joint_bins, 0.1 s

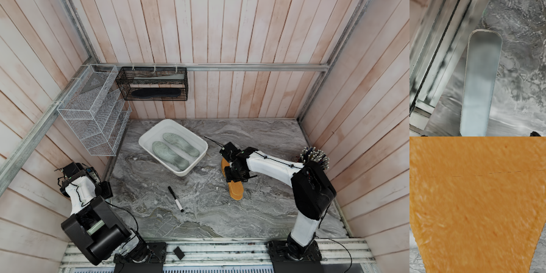R joints 38 104 72 -49 6 30, 297 -93 70, 19 2 -98, 13 -99 0, 55. L joints 45 79 52 -48 1 18, 198 495 97, 19 17 -97, 46 -89 -7, 65. Camera -122 49 892, 64 0 -77, -1 -100 0

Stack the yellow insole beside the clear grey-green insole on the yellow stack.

128 129 127 131 128 128 39 128 132 124 136 129 128 176
